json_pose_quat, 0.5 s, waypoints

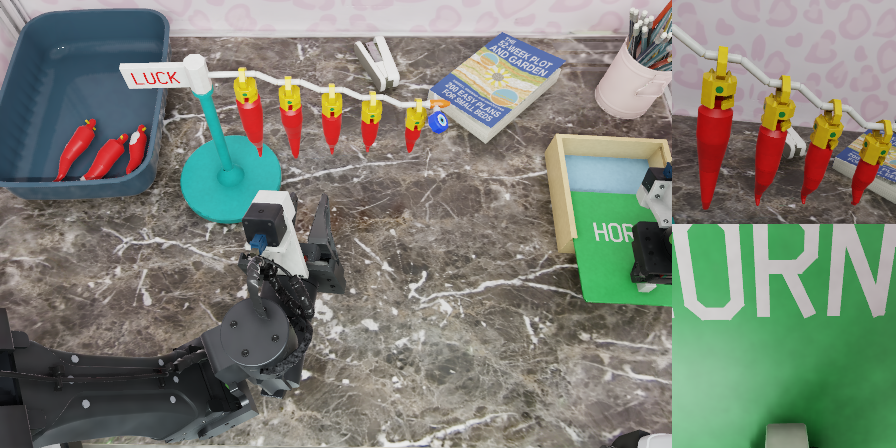R 263 -402 65, 2 0 -100, -4 -100 0, 14. L 287 38 198, 99 -15 2, -16 -97 21, 33. Camera -2 3 716, 46 1 -89, 1 -100 0
{"right": {"position": [0.263, -0.402, 0.065], "rotation": [0.000, -1.000, 0.021, -0.009], "gripper": 0.014}, "left": {"position": [0.287, 0.038, 0.198], "rotation": [0.131, 0.699, 0.020, 0.703], "gripper": 0.033}}

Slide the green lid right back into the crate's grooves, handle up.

{"right": {"position": [0.327, -0.404, 0.063], "rotation": [0.000, -1.000, 0.027, -0.003], "gripper": 0.013}, "left": {"rotation": [0.130, 0.699, 0.019, 0.703], "gripper": 0.034}}
